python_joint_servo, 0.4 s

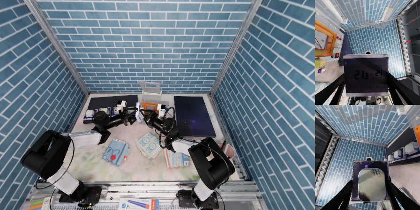R joints 31 100 43 64 -25 82, 370 1 241, 55 83 12, 23 -1 -97, 72. L joints -20 101 44 64 46 -84, 375 36 236, 40 -91 9, -22 0 98, 87. Camera -30 -91 800, 64 1 -77, 3 -100 1
right.servo_j([0.542, 1.742, 0.755, 1.119, -0.443, 1.424])
right.gripper.move(0.072)
left.servo_j([-0.356, 1.760, 0.775, 1.111, 0.801, -1.460])
left.gripper.move(0.087)

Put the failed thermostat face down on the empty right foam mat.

right.servo_j([0.542, 1.744, 0.756, 1.106, -0.435, 1.424])
right.gripper.move(0.010)
left.servo_j([-0.357, 1.761, 0.776, 1.111, 0.796, -1.459])
left.gripper.move(0.046)
